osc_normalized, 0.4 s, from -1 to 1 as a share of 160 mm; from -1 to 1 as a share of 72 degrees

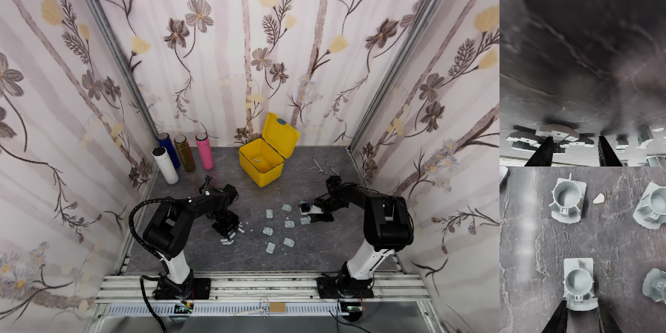R 278 -235 23, -4 43 -90, 99 10 1, 28. L 207 135 17, -24 -25 -94, 72 -69 0, 41. Camera -131 62 897, 63 -1 -77, -1 -100 1

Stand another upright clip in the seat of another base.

[-0.001, -0.001, -0.002, 0.000, 0.000, 0.000, 0.53, -0.001, 0.002, 0.000, 0.000, 0.000, 0.000, 0.18]
